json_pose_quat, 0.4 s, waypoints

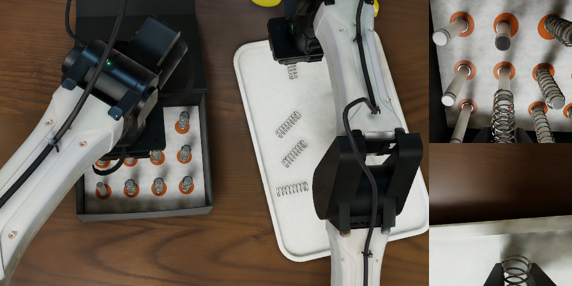R 528 -218 19, 7 0 -100, 15 -99 1, 14. L 342 43 123, 1 0 -100, 9 -100 1, 14. Camera 158 1 872, 24 -10 -96, 0 -99 11
{"right": {"position": [0.528, -0.218, 0.019], "rotation": [0.002, 0.996, 0.078, 0.035], "gripper": 0.014}, "left": {"position": [0.342, 0.043, 0.123], "rotation": [0.003, 0.999, 0.045, 0.007], "gripper": 0.014}}

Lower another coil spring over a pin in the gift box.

{"right": {"position": [0.511, -0.211, 0.063], "rotation": [-0.035, 0.998, 0.020, 0.038], "gripper": 0.000}, "left": {"position": [0.340, 0.043, 0.087], "rotation": [0.000, 0.999, 0.045, 0.003], "gripper": 0.000}}
